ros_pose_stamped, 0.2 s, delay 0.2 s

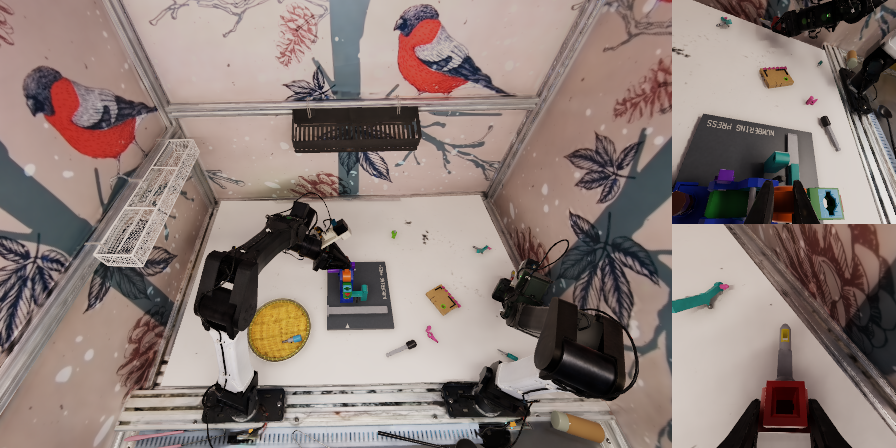R 298 -477 50, 66 -41 -63, -53 -85 0, 30. L 323 37 170, -18 -86 -47, -94 1 35, 14. Camera -119 63 883, 64 0 -77, -2 -100 -1
right_pose: {position: {x: 0.2981, y: -0.4766, z: 0.0502}, orientation: {x: 0.869, y: -0.249, z: 0.411, w: 0.116}}
right_gripper: {position: 0.0296}
left_pose: {position: {x: 0.3232, y: 0.0372, z: 0.1705}, orientation: {x: 0.663, y: -0.543, z: 0.237, w: 0.457}}
left_gripper: {position: 0.0139}

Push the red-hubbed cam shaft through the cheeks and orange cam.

right_pose: {position: {x: 0.2979, y: -0.4768, z: 0.0502}, orientation: {x: 0.869, y: -0.249, z: 0.411, w: 0.117}}
right_gripper: {position: 0.0000}
left_pose: {position: {x: 0.3270, y: 0.0361, z: 0.1572}, orientation: {x: 0.666, y: -0.544, z: 0.240, w: 0.451}}
left_gripper: {position: 0.0098}
